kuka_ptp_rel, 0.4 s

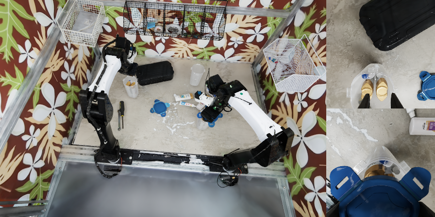R joints 28 81 75 -79 -2 -23, 217 -178 172, 6 6 -100, 79 -61 1, 86. L joints -6 105 102 -64 4 5, 427 251 198, 38 -11 -92, -21 -98 2, 24. Camera -178 43 944, 47 2 -88, 7 -100 2

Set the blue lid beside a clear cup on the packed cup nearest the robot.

R: PTP_REL {A1 0.15, A2 0.06, A3 -1.37, A4 1.33, A5 -0.34, A6 0.19}
R: GRIP(82.6)
L: GRIP(24.1)
